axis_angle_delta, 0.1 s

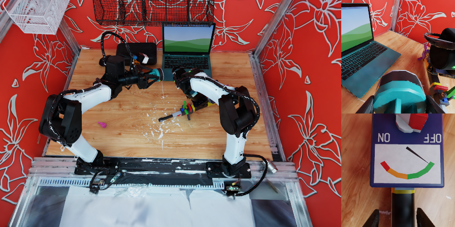R 328 -189 82, 20 -45 -87, -92 -40 0, 45. L 393 53 200, 42 -87 -27, -86 -47 20, 62. Camera -154 -33 869, 46 0 -89, 2 -100 1

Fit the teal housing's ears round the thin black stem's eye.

right position: -1.0 0.3 1.8; rotation: 0.72 0.56 -0.41 1.1
left position: 0.0 0.0 0.0; gripper: 5.0
